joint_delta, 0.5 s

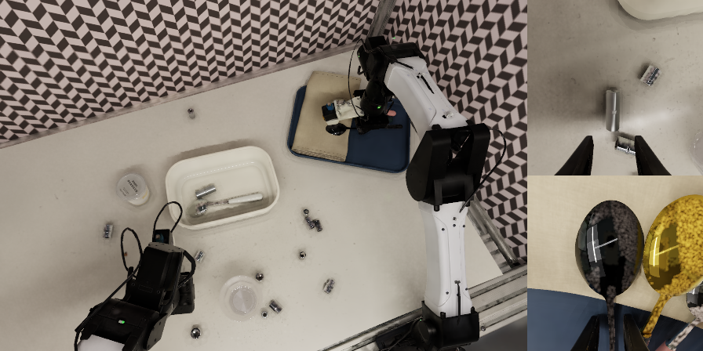R joints -11 148 135 -77 0 -86, 486 -404 17, -1 0 -100, 96 -28 -1, 19. L joints -35 86 51 -37 -7 -19, 266 139 59, 31 -8 -95, -26 -97 -1, 36. Camera 142 1 766, 37 -15 -92, -35 -94 1

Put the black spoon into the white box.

R500500498502500500481 L500500500500500500499
